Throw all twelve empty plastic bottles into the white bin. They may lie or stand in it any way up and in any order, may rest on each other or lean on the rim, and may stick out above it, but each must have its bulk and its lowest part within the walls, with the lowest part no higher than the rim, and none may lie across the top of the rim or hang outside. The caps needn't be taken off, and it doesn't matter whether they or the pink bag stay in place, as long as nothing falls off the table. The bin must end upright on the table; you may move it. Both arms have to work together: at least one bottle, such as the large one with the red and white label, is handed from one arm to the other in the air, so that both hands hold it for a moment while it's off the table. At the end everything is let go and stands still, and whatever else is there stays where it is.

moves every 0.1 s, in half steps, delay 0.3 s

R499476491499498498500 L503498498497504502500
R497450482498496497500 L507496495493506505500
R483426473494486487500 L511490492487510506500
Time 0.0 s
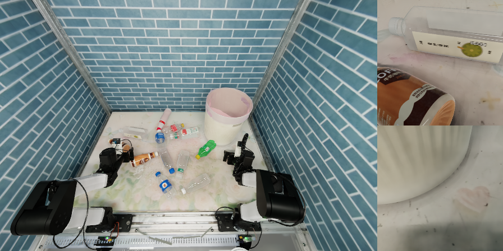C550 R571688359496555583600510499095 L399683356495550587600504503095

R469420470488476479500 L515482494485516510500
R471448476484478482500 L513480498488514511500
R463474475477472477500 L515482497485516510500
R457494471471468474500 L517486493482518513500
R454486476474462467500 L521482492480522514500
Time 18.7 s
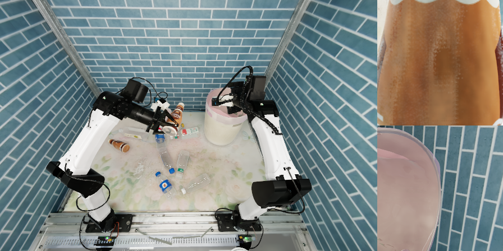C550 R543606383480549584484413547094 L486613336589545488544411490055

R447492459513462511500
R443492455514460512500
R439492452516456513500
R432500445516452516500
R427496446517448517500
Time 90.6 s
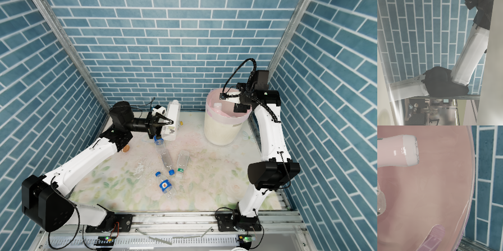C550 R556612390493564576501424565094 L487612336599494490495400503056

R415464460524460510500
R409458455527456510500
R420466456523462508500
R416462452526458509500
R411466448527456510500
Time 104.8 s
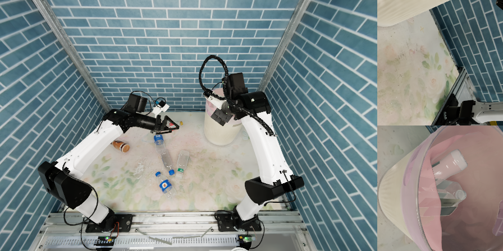C550 R537610367501578563559449563094 L484630350590543501539419456094

R475550447476532522500 L481570528514512534500
R478540452481524518500 L487558526510510527500
R471550452478526518500 L482564530512512531500
R466554453475530520500 L479570532514514534500
R471542459480524517500 L483560527510510527500
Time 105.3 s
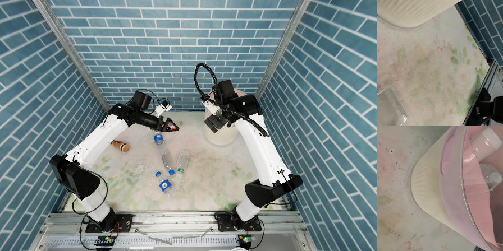C550 R531619361499585552572464559094 L482635356583556502547431445094

R465552461476526517500 L476566532510512532500
R459566463471530518500 L469572536512512533500
R464562467473522514500 L474560533510510527500
R458572469469524515500 L469570536509510530500
R454576469467530516500 L466572542512512533500
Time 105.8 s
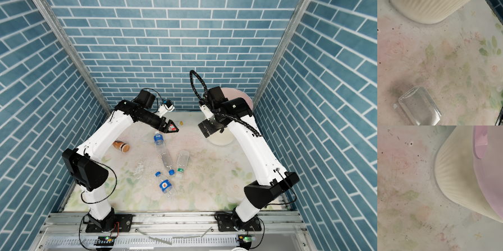C550 R526626357497590544584478550094 L480640363574567504552447434094

R460562472472524513500 L472560537510510527500
R456570470469526512500 L466568542510512532500
R454572466468530513500 L460572543511514536500
R464560469473524510500 L467562536508510529500
R456568470468526510500 L460570541508510531500
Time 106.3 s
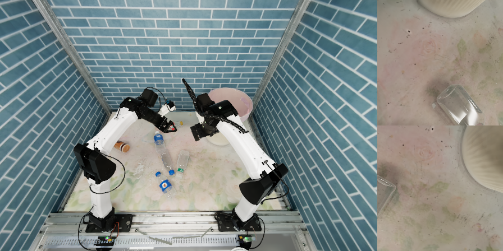C550 R518637355493595531592494538094 L476647371562578509554465424094

R452572470465530510500 L455576544508512536500
R460560472471524508500 L463566538506510530500
R456564470469526508500 L458572545506510533500
R452564468467530509500 L452574546508512536500
R462554471472524505500 L461562538506510530500
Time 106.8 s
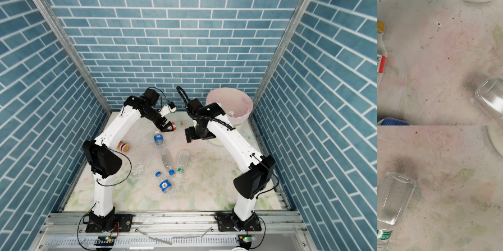C550 R512648353490598519597505523094 L471652380550585514553483417094

R457558471471526504500 L455570540505510531500
R457552471472526505500 L455568540506510533500
R461546473475524506500 L457564540505508531500
R464542477476522505500 L458564535503506528500
R468532479481520504500 L462558529501506526500
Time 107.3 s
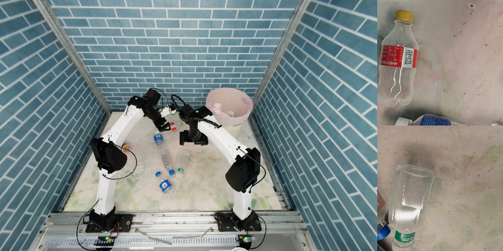C550 R505660351488599505599512504094 L465658390536591521548501412094

R471528479482518503500 L464554526499504523500
R473524480482514503500 L470550524500504520500
R476520480484510502500 L473548517497502517500
R481518480486508500500 L475548510494502516500
R483516480487508499500 L476548512495500513500
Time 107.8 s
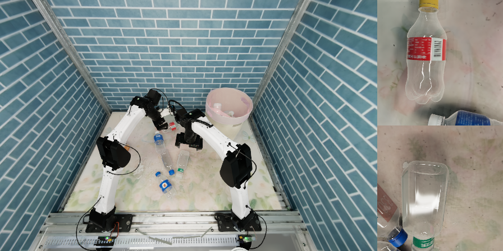C550 R500667350485599497598515490094 L461662397525593526543514411094

R485516479487506499500 L478548513495500513500
R485516479487506499500 L476548512494500512500
R486514480489504498500 L479546512493500510500
R489510481492502499500 L483544507493498507500
R493508483492500499500 L486540500492498506500
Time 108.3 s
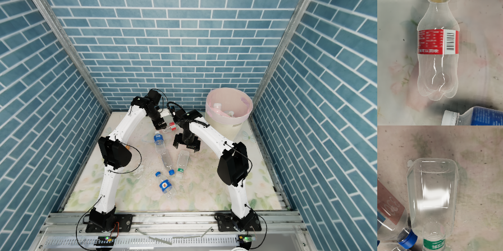C550 R498670349483598494598516485094 L459663399520594528540518410094

R496506483492500499500 L489540495489498505500
R497506482493498497500 L490530497491498504500
R497506482493498497500 L490526497492498503500
R497506482493498497500 L491530494492498503500
R498506484493498497500 L491532494491498504500
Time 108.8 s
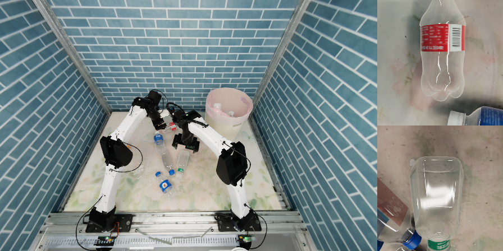C550 R496671349482598493597516482094 L458665400518594529539520410094

R501506484493500497500 L495520496495498503500
R505504489495500496500
R504502492 L501496502
R504502495 L503496500
L503494500
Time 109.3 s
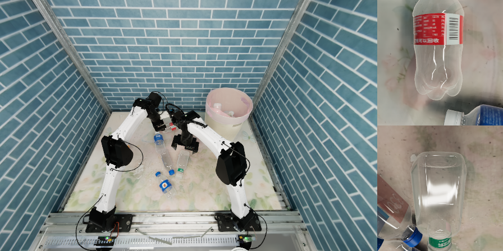C550 R496671348482598491597516482094 L456670400516596525540517410094

L503496500
L503494500
L503496500
L503496500
L503496500
L503496500
L501496502
L501496502
L501496502
L501496502
L500496500
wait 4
R495520503 L500516507502502499494
R490540507 L502534516502502499494
R486570508500502500500 L505554524
R483586510 L510560532505504497500
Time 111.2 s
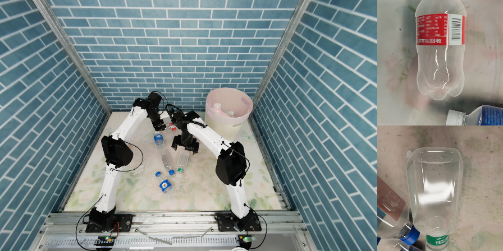C550 R496671347483598490597515482094 L456670400516595526540518410093

R479580512 L510568532503504498500
R479566515505502504500 L509578526
R480554514506502505500 L509576523
R485546510506502505500 L507574517
R487540506505502504500 L506570513496504501500
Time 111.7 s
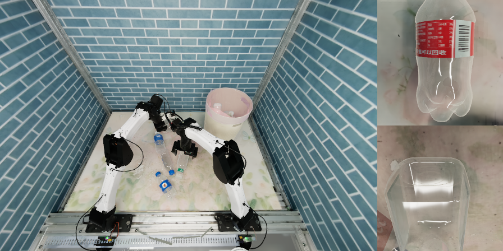C550 R495686347486598487598512481094 L458677404517594528540520411089

R489532508505502504500 L504562509496504501500
R490526507 L503556505496504501500
R493524505 L502554503494504502500
R494524502 L504554502494504502500
R496524501 L504554502494504502500
